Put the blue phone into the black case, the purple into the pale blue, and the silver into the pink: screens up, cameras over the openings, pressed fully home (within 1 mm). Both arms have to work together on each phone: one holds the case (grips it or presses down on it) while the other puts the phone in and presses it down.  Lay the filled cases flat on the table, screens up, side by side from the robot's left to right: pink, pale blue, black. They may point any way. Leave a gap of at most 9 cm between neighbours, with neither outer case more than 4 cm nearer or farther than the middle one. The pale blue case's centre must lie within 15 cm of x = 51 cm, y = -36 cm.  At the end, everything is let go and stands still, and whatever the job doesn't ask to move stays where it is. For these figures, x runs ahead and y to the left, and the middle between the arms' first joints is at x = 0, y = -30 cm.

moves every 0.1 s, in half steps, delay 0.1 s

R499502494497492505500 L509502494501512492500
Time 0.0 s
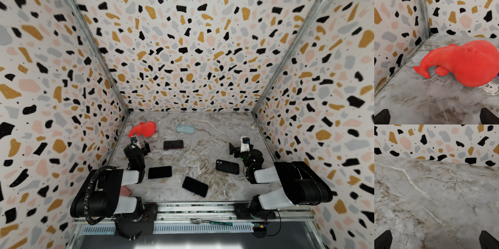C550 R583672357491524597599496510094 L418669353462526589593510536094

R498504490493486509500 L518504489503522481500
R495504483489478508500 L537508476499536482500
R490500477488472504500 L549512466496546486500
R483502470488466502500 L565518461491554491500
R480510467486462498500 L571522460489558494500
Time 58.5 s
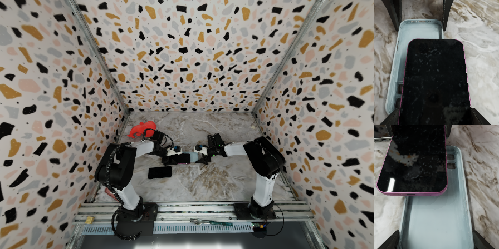C550 R515694340419559499500502600074 L484688334571570498498498400071

R498496500
R498496500
R498496500
R498496500
R498496500
R498496500
R498496500
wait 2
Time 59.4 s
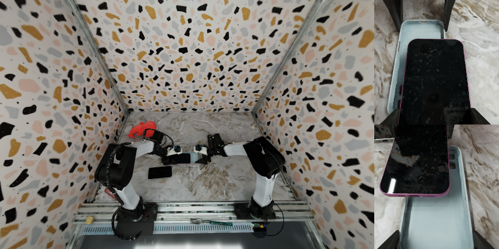C550 R514693340419558498500502600074 L484687334571570498499499400071

hold
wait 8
L517506518
L529510532
L539512542500502498490
L529512542
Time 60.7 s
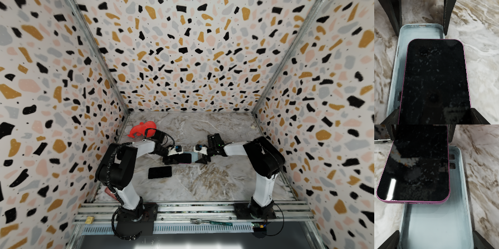C550 R514693340419558498500502600074 L488687336571570497497499400071

L527514530
L527512518
L531512515
L529512516
L523512519
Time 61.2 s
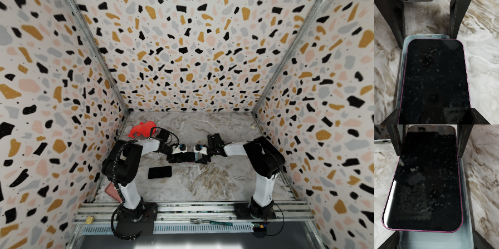C550 R514693340419558498500502600074 L493688337572570496496498400071

L522512521
L522512521
R499496504 L521512519
R499496504 L523512519
R498496502 L525510518
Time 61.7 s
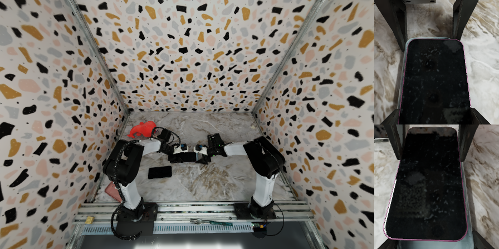C550 R515694340419559498499503600074 L494688337571570496498497400071

R498496502 L525510518
R496496503 L523510517
R496496503 L523512517
R496496503 L523512515
R496496501 L523512515
R496496501 L523512515
R496496501 L523512515
R496496501 L521512515
R496496501 L501498516
R496496501 L478484516
R496496501 L476488516
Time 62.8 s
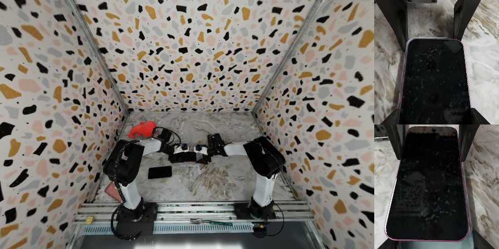C550 R515694340419559498500503600074 L494688337571570497498497400071

R496498503 L474492512
L480496511
R503500504 L485496508503502495490
L491496509503502495490
L495496507
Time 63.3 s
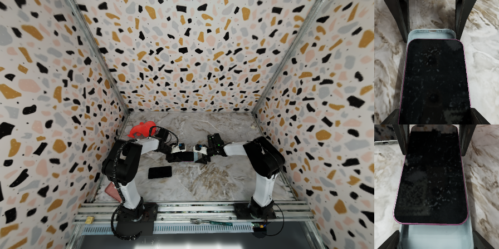C550 R514693340419558498500503600074 L490689338570571497498498400071

L499496504
L501496504
L501496504
L501496504
L501496504
L503496504
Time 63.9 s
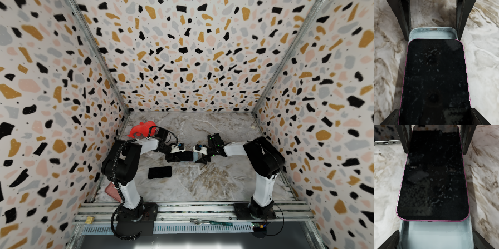C550 R514693340419558498500502600074 L489689339570571498498499400071

L504496501
L504498501
hold
hold
hold
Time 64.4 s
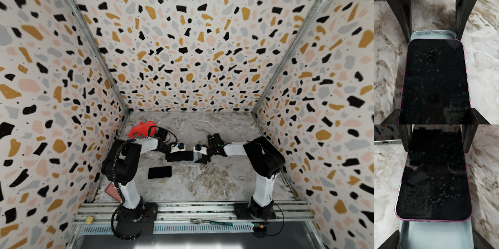C550 R514693340419558498499502600074 L490687339572570498498499400071

hold
L498504498
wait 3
L512504500
L520506501
L527506502500500498490
L529504505
L528502508
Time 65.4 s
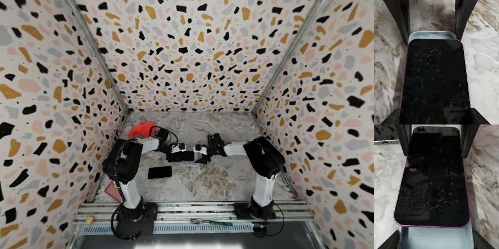C550 R514693340419558498499502600074 L492689338572569496497497400071

L526500510
L526500510504498497490
L524500508
L521500507
L517500505
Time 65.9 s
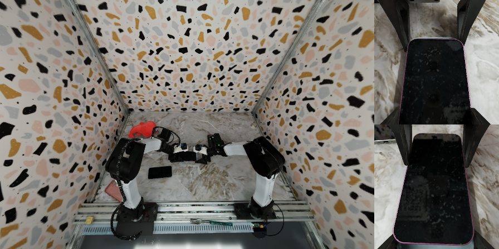C550 R514693340419558498499502600074 L495690339572569496497497400071

L513500504
L509500505
L509500505
L509500505
L507500503
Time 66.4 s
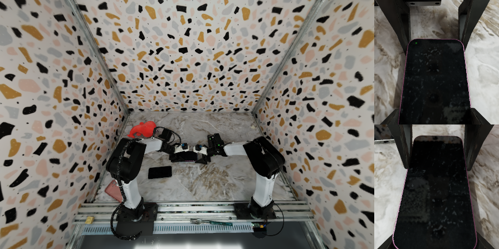C550 R514693340419558498499503600074 L496690339573568496497498400071

L503500504
hold
hold
hold
hold
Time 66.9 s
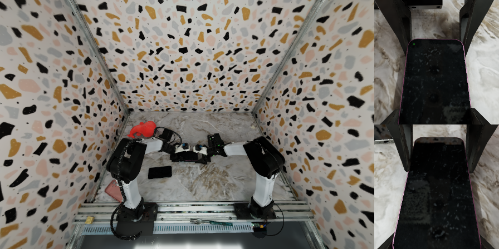C550 R514693340419558498499502600074 L497689340573568497498498400071

L498508498
L498514498500498500490
L498514498500498500514
L495514495500498500514
L495512495498498502512
R498496502 L494512491
R498496502 L494512489494498503500
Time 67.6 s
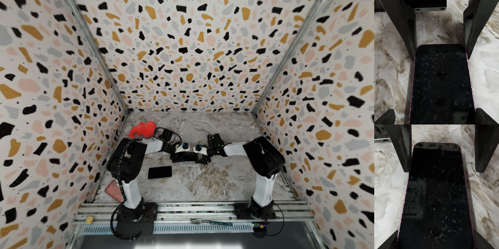C550 R514694340419559498499503600074 L497690341574567499498501400084

R498496502 L494512489494498503500
R498496502 L494512489
R498496502 L494510491
R498496502 L495506497
R498496502 L498504498
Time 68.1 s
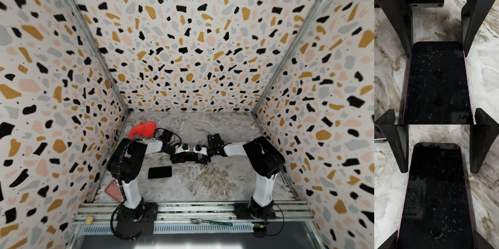C550 R514694340419559498499503600074 L497691339574568498499499400084

R498496502 L498478498
R498496502 L498454498
R498496502 L498456500
R498496502 L501456506
R498496502 L508466509506502501460
R498496502 L511476506505502503460
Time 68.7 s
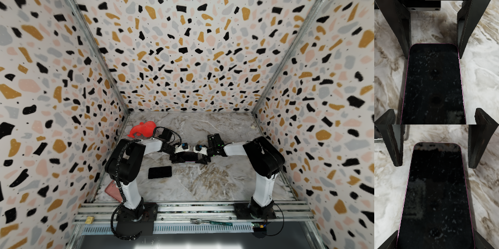C550 R514694340419559498499503600074 L496688338573568497499496400067

R498496502 L515476506505504505476
R498496502 L517478507505504507500
R498496502 L511496508505502507500
R498496502 L506516509505500505500
L499526508
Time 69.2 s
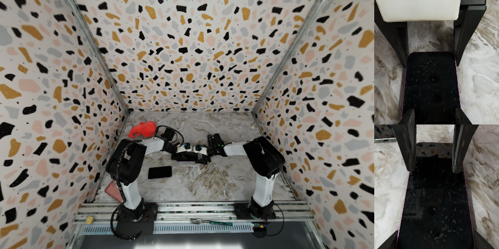C550 R514694340419559498499503600074 L499687338572569495496497400043

L497532509
L488540500500496510500
R500496502 L479544495497496517500
L465556483490494526500
L451574473485492535500
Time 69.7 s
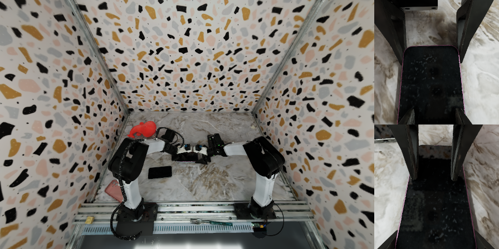C550 R514694340419559498500503600074 L499691338571570495496497400043

L439586463481492544500
L432592454477492548500
L432594452475492549500
L432592454477492548500
L432592454477492548500
L453568469483494535500
L471544484491496522500
L471546484491496522500
L469546483489494522500
L469548481489494522500
L469548481489494522500
L469548481489494522500
L469548481489496522500
L471548480489496522500
L471548480489496522500
L484522490494498513500
L498498502500500502500
L505490507504500497500
L487466506
L471440507
L470436505
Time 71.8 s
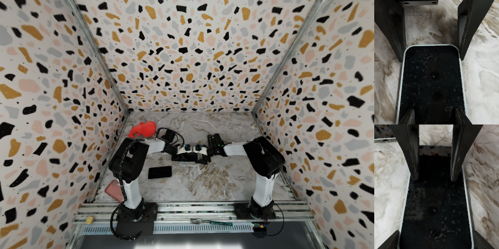C550 R514694340419559498500503600074 L498691338570571495497496400043

L468442503504490499540
L473458494506480501540
L460476478503466504533
L446484476501454508512
L437484488506444509507
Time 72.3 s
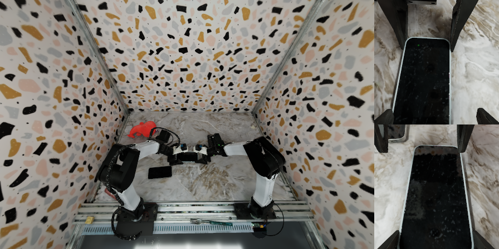C550 R514693340419558498500503600074 L491686332569572502510494401093

L435482498508440511500
R500472500 L436484502508438511500
R500442500 L434486503506438511500
R498426502502510500490 L431490501504436510500
R499424506502520500490 L429490497504436510500
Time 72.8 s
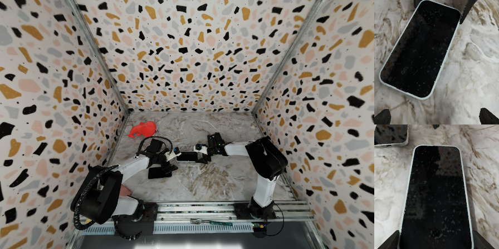C550 R514686340418557499500501600074 L479685326559577524542495410093

R504460510498536498490 L426490496504436510500
R509502509493548493490 L426490496502436512500
R512530512491556491490 L424492492500434510500
R512530524494560491490 L421496484496434511500
R511514541501564494490 L418502479494434511500
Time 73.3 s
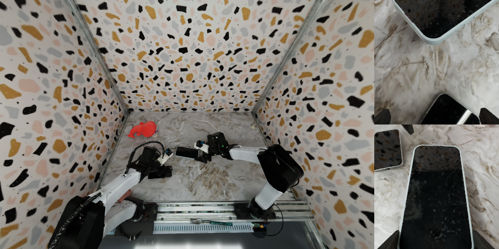C550 R514682338420558514521506598074 L468684322544579542572497430093

R510500549508566497490 L417502477492434511500
R511494553510568498490 L417504473492434511500
R512496553512568498490 L414504469489434510500
R514496552512570498490 L414506467489434510500
R517492554512570498490 L413506465489434510500
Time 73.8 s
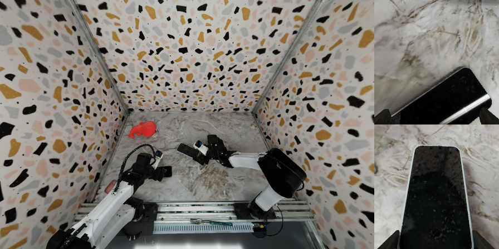C550 R514684341430561536550506586074 L455683317525583551592497460093

R519490554514572498490 L415508463489434508500
R523486555516572499490 L415506461489434508500
R525484555516574499490 L414506459487434508500
R529486554516574499490 L416506459487436508500
R529486554516574499490 L416506457487436506500
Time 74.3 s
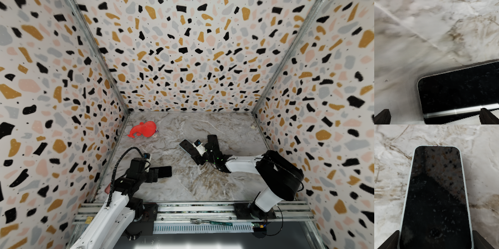C550 R514685343446563556575504566074 L443684311505586551600496497093

R529488554516576499490 L416502459489438506500
R527488556516576497490 L418498458491438506500
R529494554514576496490 L422496458491440506500
R536500549511576494490 L425494459491442506500
R541504544511578492490 L425492459493442505500
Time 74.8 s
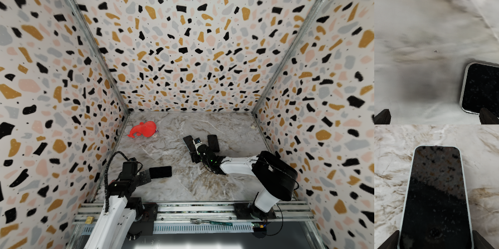C550 R513683348467562571592505539074 L429686303489590542594495535093

R543504540511574490490 L425488461493444505500
R544504535512568488490 L425484463495444505500
R545520529512554488490 L426482465495446505500
R544534523514540488490 L430484467494448503500
R541534518514530486490 L450486478496466503500
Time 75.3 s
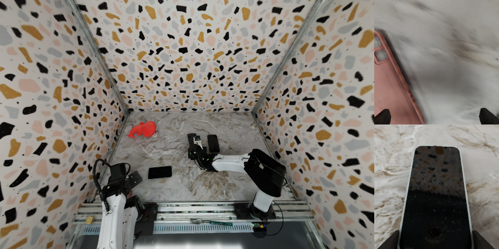C550 R514685351486563577599506513074 L416686295476592530573497569093

R535530517514524486490 L457484483496472503500
R531520517516520487490 L459482486499476504500
R529518518518520489490 L455482487499474504500
R529516518518518489490 L462482490499480504500
R531516517518518489490 L465482496501484506500
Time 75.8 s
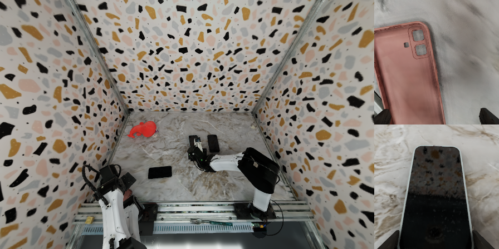C550 R515689351488564576599505511074 L410687290474594521557498582093

R533514515516518487490 L465480499503488508500
R533514515516518487490 L465480499503488508500
R533514515516518487490 L465480499501488508500
R532516513516518487490 L465480499501490508500
R534516513516518485490 L468480501501490508500
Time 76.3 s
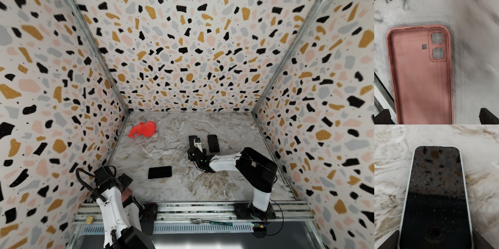C550 R514691352488563577599506511074 L406687289474595518549497587093

R536514512516518485490 L472480502502494510500
R534510513516518485490 L477480506502498510500
R534508513516518485490 L479482505502500510500
R534508513516518485490 L481482505502500510500
R534508513516518485490 L481482505502500510500
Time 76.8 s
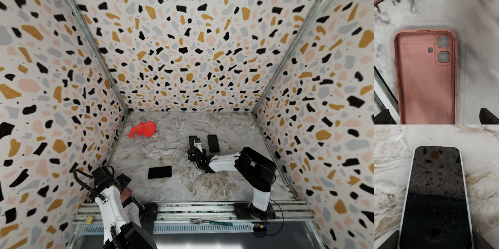C550 R515692352488563577599505511074 L405687288474595517547497588093

R534506511514516488490 L481482505502500510500
R534502511512516488490 L483484505501500508500
R532498509508514489490 L486488500501498506500
R526496508507512491490 L491494497
R519494507505508493490 L495498497
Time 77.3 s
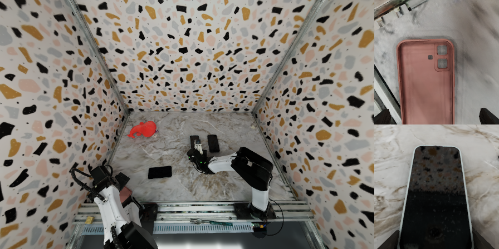C550 R517693353494559580600501506074 L403685289471594519547497588093

R513496504503506495490
R509498503
R504500499
hold
hold
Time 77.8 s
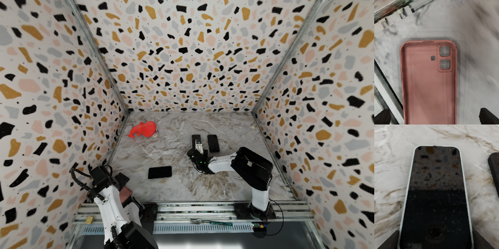C550 R519692353498558581600499504074 L403685289470594518547498588093

hold
hold
hold
R498498500500500502520
R498498500500500502520
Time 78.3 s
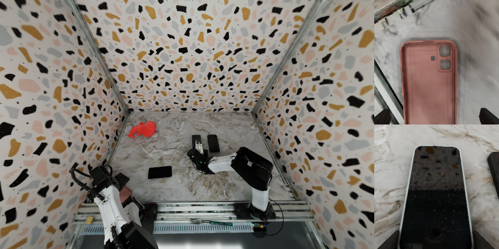C550 R519692353498558581600499503077 L403685289470594518547498588093

R498498500500498500516
hold
R496502499
R495502497
R495502497
R498502498
R498470498
R498440498
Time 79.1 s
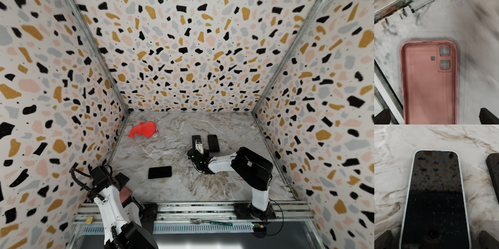C550 R519692353499557582600499503093 L403685289470594518547498588093

R496432499
R492432501
R485460494498486500500
R481488485495474497500
R467498473495460497500
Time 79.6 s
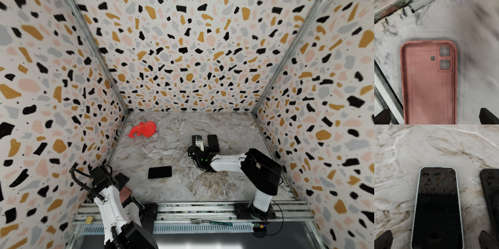C550 R517683353495557582600499507093 L403685289470594518547498588093

R456498465496450499500
R439494459498442502500
R427486459501440506500
R418484454503436506500
R413482451503436506500
